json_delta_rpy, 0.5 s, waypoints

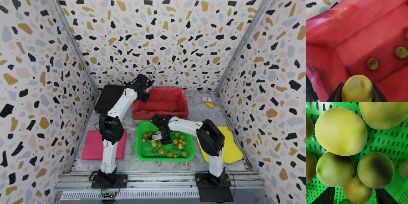R 244 -31 35, -1 -2 -100, 99 15 -1, 60. L 488 109 205, 46 -18 -87, -53 -84 -11, 41. Camera -121 69 891, 64 -2 -77, -1 -100 2

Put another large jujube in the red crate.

{"right": {"position": {"x": 2.0, "y": 0.5, "z": -7.5}, "rotation": {"roll": 0.5, "pitch": -0.4, "yaw": 0.0}, "grip": 0.49}, "left": {"position": {"x": 3.4, "y": -3.0, "z": -16.6}, "rotation": {"roll": 1.6, "pitch": 0.6, "yaw": -2.2}, "grip": 0.64}}
